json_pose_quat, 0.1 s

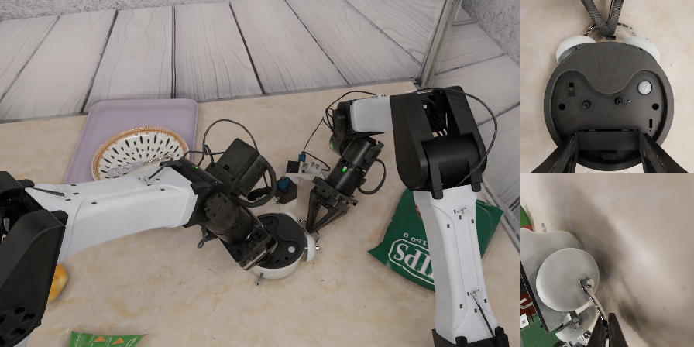R 327 -174 20, -44 61 -66, 35 -56 -75, 5. L 275 -57 67, 14 -38 -91, -91 -41 4, 55. Camera -123 0 718, 65 -10 -75, -16 -99 0
{"right": {"position": [0.327, -0.174, 0.020], "rotation": [0.390, -0.873, -0.259, 0.137], "gripper": 0.005}, "left": {"position": [0.275, -0.057, 0.067], "rotation": [0.128, 0.823, -0.529, 0.164], "gripper": 0.055}}

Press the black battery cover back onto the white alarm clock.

{"right": {"gripper": 0.001}}
